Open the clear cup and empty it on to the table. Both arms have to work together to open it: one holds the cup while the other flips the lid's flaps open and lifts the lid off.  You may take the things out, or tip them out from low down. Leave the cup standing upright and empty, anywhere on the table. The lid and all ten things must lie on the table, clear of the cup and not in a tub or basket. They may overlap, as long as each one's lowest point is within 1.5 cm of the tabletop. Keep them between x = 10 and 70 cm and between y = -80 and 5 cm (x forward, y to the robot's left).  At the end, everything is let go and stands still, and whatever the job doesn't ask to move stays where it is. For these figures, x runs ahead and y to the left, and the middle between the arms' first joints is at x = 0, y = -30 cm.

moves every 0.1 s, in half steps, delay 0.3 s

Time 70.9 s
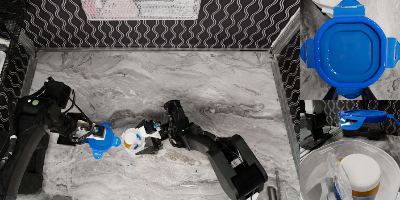C565 R480706298406515468468501595077 L444689298534594496484502401033

L494498487
L494498487
L495498491
L498498494
L499500496
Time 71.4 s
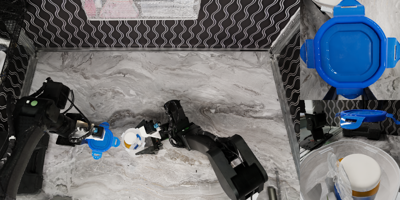C565 R480706298406515468468501595077 L443689297534594496484502401033

L501502496
hold
hold
hold
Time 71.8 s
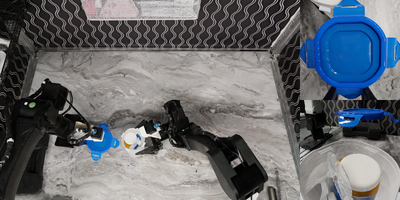C565 R480706298406515468468501595077 L443689297534594496484502401033

hold
R502486499502500493490 L478510516
R506470500505500488490 L453520531499500502490
R507460504506500484490 L441528541499500504490
R512454505507496481490 L447552543498504507490
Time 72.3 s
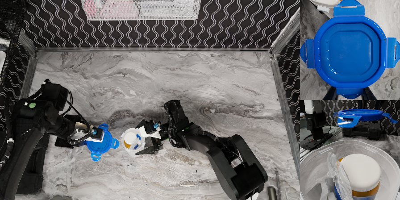C565 R480706298406516468468501595077 L442689297534594496484502401033

R514446505512494482490 L459568540498508509490
R516440504514492484490 L465576539501508510490
R522442506516492483490 L471590531500506508490
R525444510516492481490 L476598527502506508490
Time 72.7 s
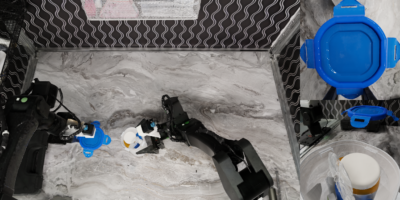C565 R481706299409531471471506595077 L433694301532595495486500401033

R526448512516492483490 L483598528502504508490
R529452515518492481490 L487600528503504505490
R530456519517492479490 L489602530505502505490
R526458520516494481490 L490592525505502503490
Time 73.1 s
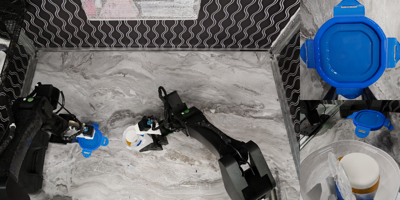C565 R485704300416546471471506595077 L430705302529595493484498401033

R532468525517494477490 L492582523505502503490
R537478529514494469490 L494574524507502502490
R541486538515492465490 L495556520
R543494544516490460490 L496538516
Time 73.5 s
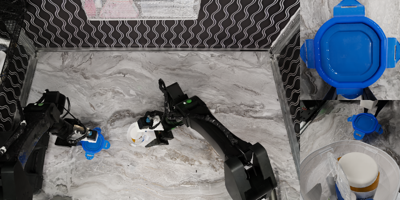C565 R491702304427564475469502595077 L429720303528596492483497402033

R547508543514486459490 L496522516502500501518
R548516541513484457490 L497518511501500502518
R546518541513482457490 L496514507499500502513
R544518542515482457490 L497510505
